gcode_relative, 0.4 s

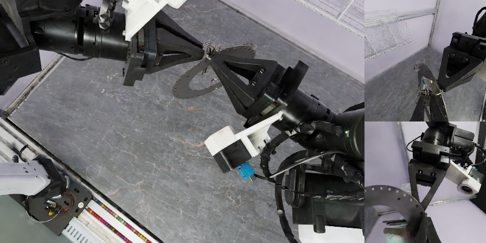R 335 65 449, -3 99 11, 14 -11 98, 2. L 333 108 444, 57 -74 -35, -75 -64 14, 7. Camera 169 7 769, 22 16 -96, 58 -81 0

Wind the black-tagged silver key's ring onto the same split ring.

T1 G91 G1 X0.0 Y0.0 Z0.0 A0.0 B0.0 C0.0 S0.0
T2 G91 G1 X-0.2 Y-0.6 Z0.2 A0.0 B0.0 C0.0 S6.2
